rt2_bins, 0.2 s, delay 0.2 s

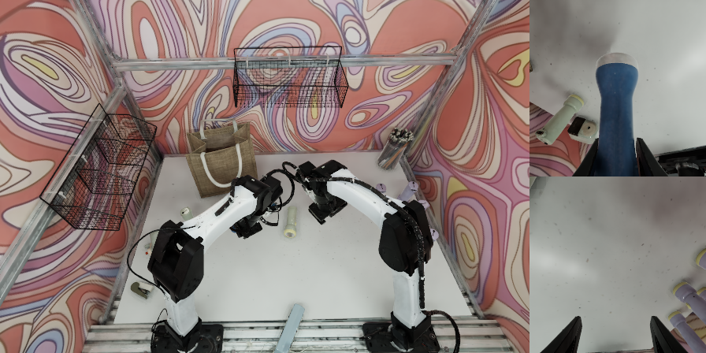R 345 -144 115, 7 -29 -95, 51 -81 28, 64. L 291 165 138, 14 36 -92, -82 -48 -31, 33. Camera -94 65 882, 63 1 -78, -1 -100 -2

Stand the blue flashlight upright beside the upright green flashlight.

0 128 141 127 136 121 113 84 129 145 127 138 139 119 255
